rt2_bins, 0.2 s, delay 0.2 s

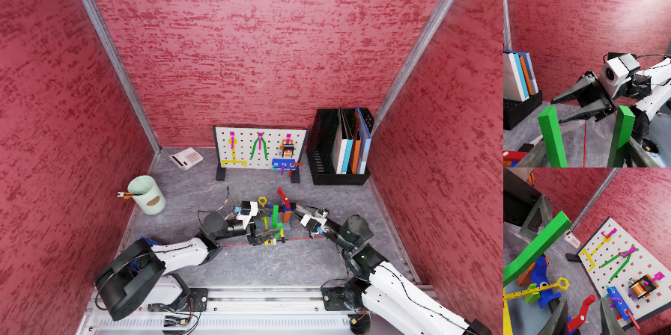R 230 -106 240, 63 78 -4, 62 -46 64, 30. L 182 -18 254, 11 -98 16, -99 -9 11, 70. Camera -111 64 879, 63 -2 -77, -1 -100 2

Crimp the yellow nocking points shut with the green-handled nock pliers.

0 127 129 127 127 129 129 177 136 128 131 136 155 130 76
